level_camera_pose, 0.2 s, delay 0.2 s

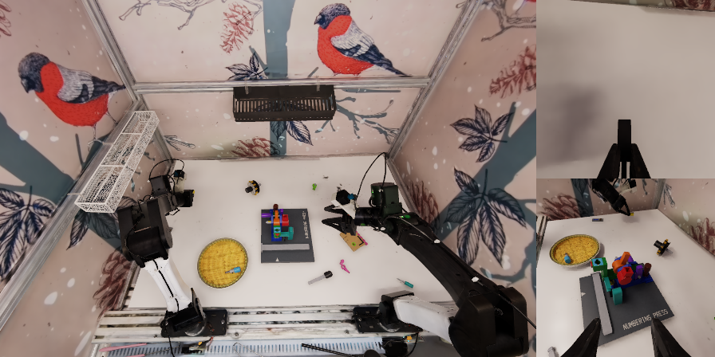R 184 666 391, -85 44 30, 32 -3 95, 41. L -350 821 586, 19 70 69, 98 -15 -12, 10. Camera 883, -1 77 64, 100 1 0
R546667348415544530532497595041 L413705397519570569598485488010

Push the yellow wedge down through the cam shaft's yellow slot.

R535657351416539538536488593040 L424698395531569566594466492000
